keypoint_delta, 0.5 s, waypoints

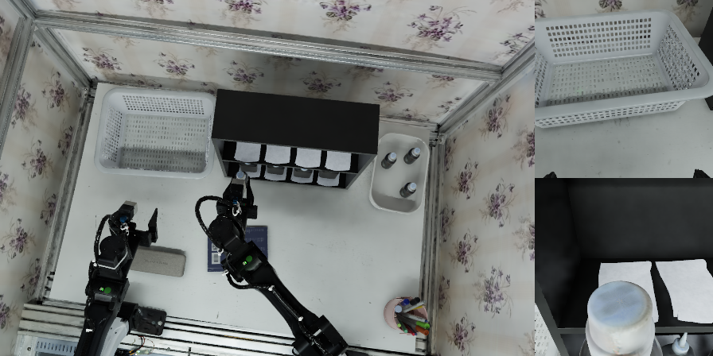R -55 1215 273, 12 21 97, 99 -1 -12, 34. L -328 1286 208, 18 42 89, 98 0 -20, 74. Camera 1481, 1 97 23, 100 -1 0

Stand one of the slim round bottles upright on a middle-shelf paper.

R503493511502501500493502502 L500500500496500501505500499
